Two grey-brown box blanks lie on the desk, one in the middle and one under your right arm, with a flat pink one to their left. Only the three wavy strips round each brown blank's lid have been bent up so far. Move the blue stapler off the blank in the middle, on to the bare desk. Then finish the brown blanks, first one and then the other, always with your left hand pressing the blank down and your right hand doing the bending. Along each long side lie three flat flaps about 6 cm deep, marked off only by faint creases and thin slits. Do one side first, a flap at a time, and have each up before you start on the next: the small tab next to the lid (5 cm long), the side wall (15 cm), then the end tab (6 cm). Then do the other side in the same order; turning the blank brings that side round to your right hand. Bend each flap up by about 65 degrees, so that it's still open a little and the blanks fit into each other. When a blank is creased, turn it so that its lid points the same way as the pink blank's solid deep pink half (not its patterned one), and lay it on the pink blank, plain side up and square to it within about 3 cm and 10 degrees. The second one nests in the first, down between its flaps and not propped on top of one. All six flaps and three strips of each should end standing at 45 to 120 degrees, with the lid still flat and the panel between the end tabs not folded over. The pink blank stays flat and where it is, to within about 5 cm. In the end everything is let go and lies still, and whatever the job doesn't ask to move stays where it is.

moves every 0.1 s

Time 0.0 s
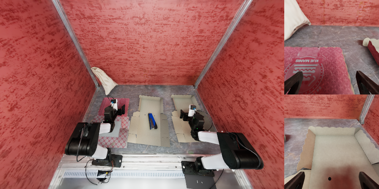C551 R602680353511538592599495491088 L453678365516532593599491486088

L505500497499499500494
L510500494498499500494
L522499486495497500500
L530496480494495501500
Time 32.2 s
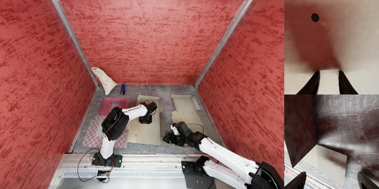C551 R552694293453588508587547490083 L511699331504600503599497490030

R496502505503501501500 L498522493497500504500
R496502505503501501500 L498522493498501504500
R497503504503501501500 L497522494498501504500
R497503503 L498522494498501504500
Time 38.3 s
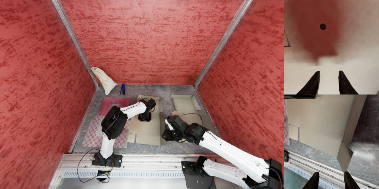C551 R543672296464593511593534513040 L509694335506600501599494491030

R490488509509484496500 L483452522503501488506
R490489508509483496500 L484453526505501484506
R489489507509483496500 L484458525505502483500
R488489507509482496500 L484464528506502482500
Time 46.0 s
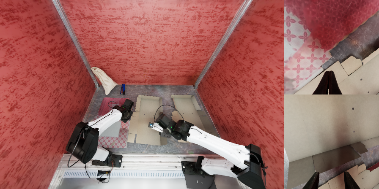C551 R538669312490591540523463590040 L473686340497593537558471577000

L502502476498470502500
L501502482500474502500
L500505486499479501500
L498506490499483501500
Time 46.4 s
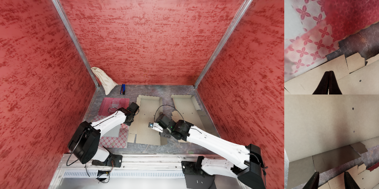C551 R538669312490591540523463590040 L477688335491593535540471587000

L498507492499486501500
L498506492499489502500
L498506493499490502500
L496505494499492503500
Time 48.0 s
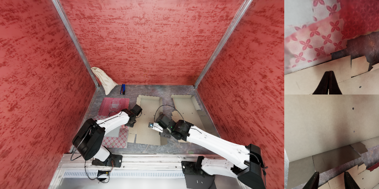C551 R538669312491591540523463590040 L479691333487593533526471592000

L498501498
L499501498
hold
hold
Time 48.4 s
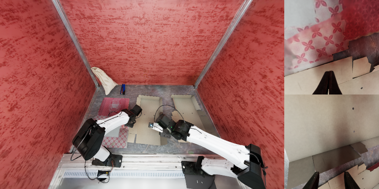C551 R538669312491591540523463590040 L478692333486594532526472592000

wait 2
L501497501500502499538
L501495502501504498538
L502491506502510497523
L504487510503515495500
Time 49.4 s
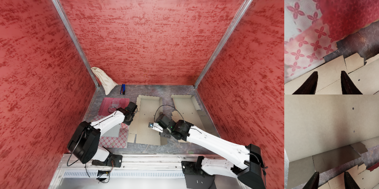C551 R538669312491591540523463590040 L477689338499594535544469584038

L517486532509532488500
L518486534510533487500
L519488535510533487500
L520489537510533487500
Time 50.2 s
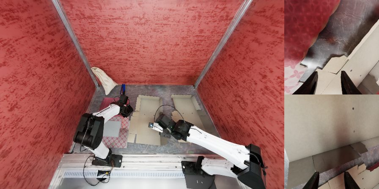C551 R538669312491591540523463590040 L480690353534588532573454550038

L520487538514533486500
L520487537514533486500
L519489535514532486500
L519492531513532486500
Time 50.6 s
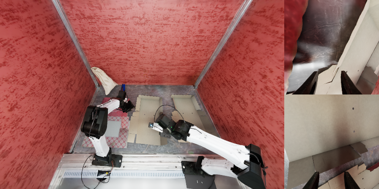C551 R538669312491591540523463590040 L483691363551582526578443526038

L518496525511531486500
L518499521511530486500
L519500514510526487500
L520501510509522489500
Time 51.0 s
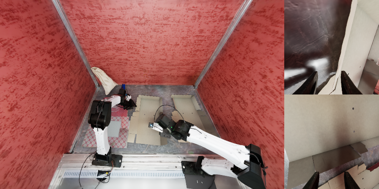C551 R538669312491591540523463590040 L487695369563577515577436504038

L522497506508515491500
L522495505507510492500
L520495504506507493500
L520496504505506494500
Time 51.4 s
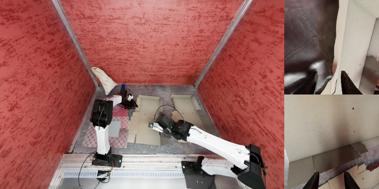C551 R538669312491591540523463590040 L490695369566574512575434497038

L519496505504505494500
L518496505504504494500
L517496505504503494500
L517496505504503495500
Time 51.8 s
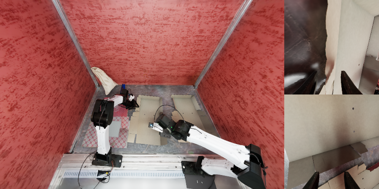C551 R538669312491591540523463590040 L493695369566574512575434495038

L517496504503502495500
L514496505503502495500
L511496505503501495500
L508496506503501495500
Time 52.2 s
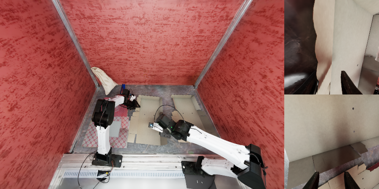C551 R538669312491591540523463590040 L495695368567573511574433495038

L506497506503501496500
L506496506503501496500
L506496506503502496500
L506497505503502496500
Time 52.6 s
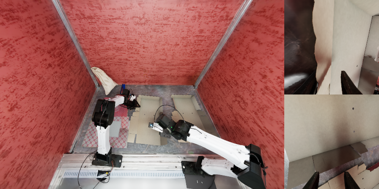C551 R538669312491591540523463590040 L495695369568573512573432494038

L505497504502501496500
L504497503502501497500
L502497502
L501497501
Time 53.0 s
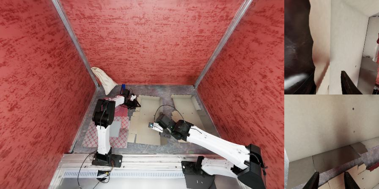C551 R538669312491591540523463590040 L496695370570571513572431493038

L501498500
L500498501
hold
L500499500500500501462
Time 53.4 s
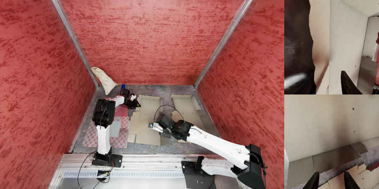C551 R538669312491591540523463590040 L497695370570570513571430493026

L500499500500500501462
L500499500500500501486
hold
hold
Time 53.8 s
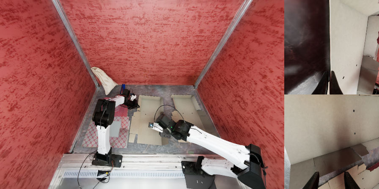C551 R538669312491591540523463590040 L497695370570570512571430492002

hold
hold
hold
hold
hold
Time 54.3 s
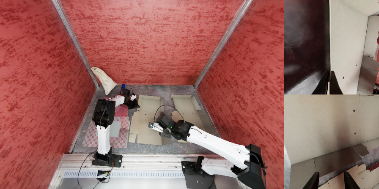C551 R538669312491591540523463590040 L497695370570570512571430492002

L498495500501498501499
L497490499502497502499
L493482498504492505499
L490473495505488508499
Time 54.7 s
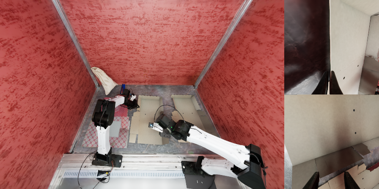C551 R538669312491591540523463590040 L496694369567573515574433495002

L484469493506483511499
L481470495507480512499
L476481493504478514499
L473490492502476515499
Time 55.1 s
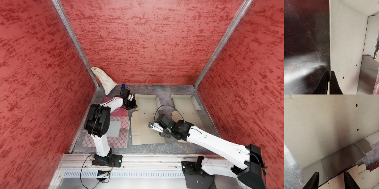C551 R538669312491591540523463590040 L491687365553580527582444506002

L471494490501475515499
L468495487500474516499
L467494485499474516499
L466494482498474516499
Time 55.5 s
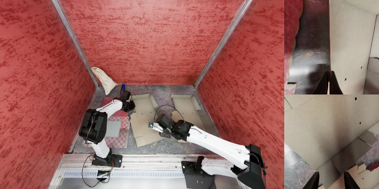C551 R538669312491591540523463590040 L484685361533588535586457526002

L466496478497473515499
L465498475496472514499
L466499472496471511499
L466499470497471509499
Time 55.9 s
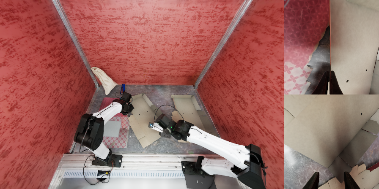C551 R538669312491591540523463590040 L476685353514592536582469548002

L469499467498470506499
L472498466499469504499
L480498467500468503499
L486499468501468502499
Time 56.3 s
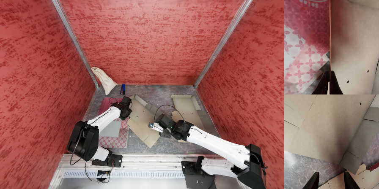C551 R538669312491591540523463590040 L471684343501593536567472569002

L495501470501468502499
L499503472501467502499
L503506478500470501499
L502509483500473501499
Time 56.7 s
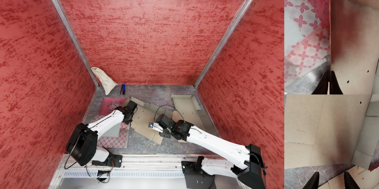C551 R538669312491591540523463590040 L476685336493593535548472583002

L500511488500477501499
L498512491500482502499
L497510493500486502499
L497509495500489501499
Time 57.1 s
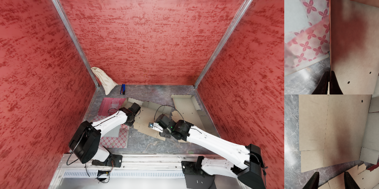C551 R538669312491591540523463590040 L478687333489594533534472590002

L497510496500491501499
L497511496500492501499
L498511496500493501499
L497510496500494502499
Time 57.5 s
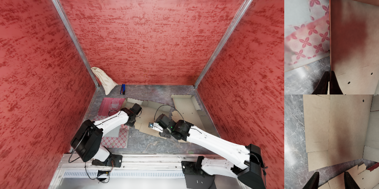C551 R538669312491591540523463590040 L480689333489594533529471592002

L495509496499496502499
L493508496499497503499
L493507496499497503499
L493506496499498503499
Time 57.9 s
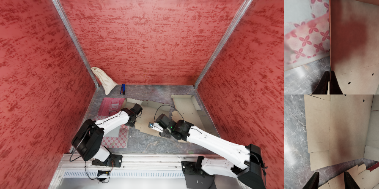C551 R538669312491591540523463590040 L480690333489594532527472592002

L493506496500498503499
L493505497500498503499
L493505497500499503499
L494503498
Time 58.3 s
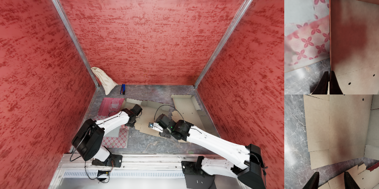C551 R538669312491591540523463590040 L479691332487594532526472592002

L495502499
L497501499
hold
hold
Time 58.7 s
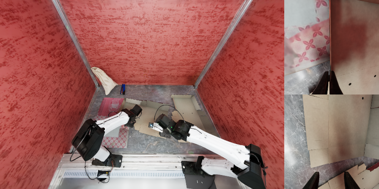C551 R538669312491591540523463590040 L478691332486594532526472593002

hold
hold
L500498500500500500539
L500497500500500500539
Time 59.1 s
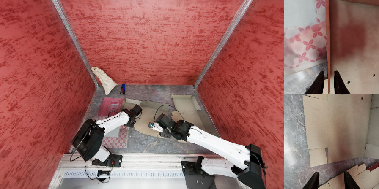C551 R538669312491591540523463590040 L478691332485593532526472592028

L500490498500500499524
L501483496
R495501500501500501500 L501471495
R491502501 L503459496500500498500
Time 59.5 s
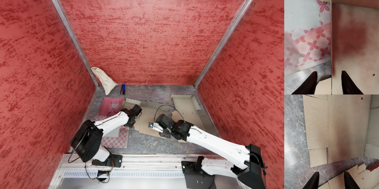C551 R538669312490591540523463590040 L477688331484594532526473593040

R478506501502499502500 L510459507498500497500
R465510502503498503500 L513466515495500497500
R457513504504498504500 L517483523491501497500
R453511508506499505500 L518500527486501497500
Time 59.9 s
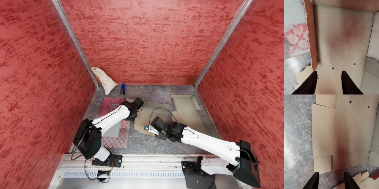C551 R532673310489591540519463591040 L482677338487594533525471592040

R453505511507501506500 L518508528485502496500
R452503512508501507500 L520511528485503495485
R453504512508501507500 L522511528486503493485
R454507511507501507500 L523513529486503493492
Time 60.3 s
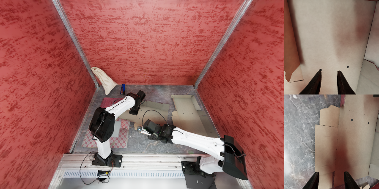C551 R519677311485589543518460590040 L487681350488597521524482595025

R465504509506501506500 L517510518489503494500
R463505509506501506500 L516514515489503495500
R460506509506501506500 L516517515488503495500
R455510510507501506500 L518520522488502494500
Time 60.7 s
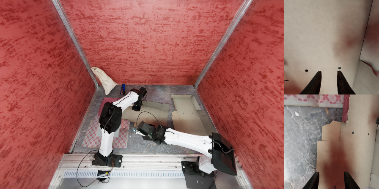C551 R508681312480586546517457588040 L493687360492599512524490596025

R454516509507500507500 L514526517489501494500
R456519510507500507500 L510526510489501495500
R460516510507500507500 L509520504491502496500
R464516511506501507500 L508518502494502496500
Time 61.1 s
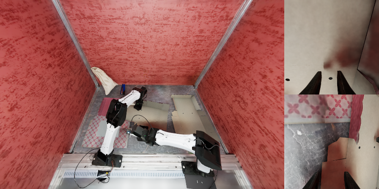C551 R498689313477584549516454587040 L495695365494600505524497597025

R469515511506501507500 L505517498495501496500
R474513510506501506500 L503515497496501496500
R480512509505501505500 L502518496497501497500
R484510508504501505500 L502521495497501497500
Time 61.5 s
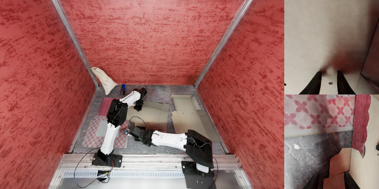C551 R493693315474582551518452586040 L496698365495600504525497597025

R488509508504501504500 L502521495497501497500
R491509506503501502500 L502520495497500497500
R495512506 L501522494496500498500
R498515506 L500525493495500498500
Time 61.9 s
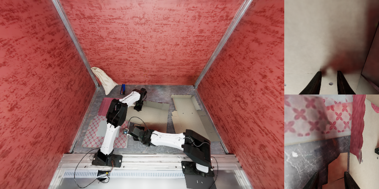C551 R491694316471580552519451585040 L496699365496600505525496597025

R499516507 L500528492495500498500
R500514505 L500528492495500499500
R500515505 L500528492494501499500
R501515505 L500529492493501499500
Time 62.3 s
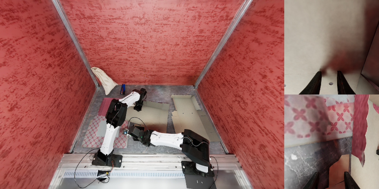C551 R490696316471580552519451585040 L496699365496600506525495597025

R501514505 L500529492493500499500
R502513504 L500528492493500499500
R501512504 L500529492494500499500
R501511504 L500528492494501499500
